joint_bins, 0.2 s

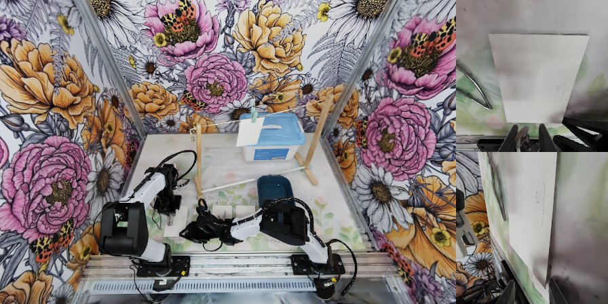R joints 75 126 66 29 -9 83, 115 238 22, 7 86 -51, 1 -51 -86, 29. L joints -2 84 53 -70 0 -3, 188 296 66, -19 0 -98, 0 -100 0, 20. Camera -156 55 882, 65 -1 -76, -1 -100 0

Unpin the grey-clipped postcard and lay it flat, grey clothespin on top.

127 119 119 127 128 127 81 127 131 122 138 128 127 24
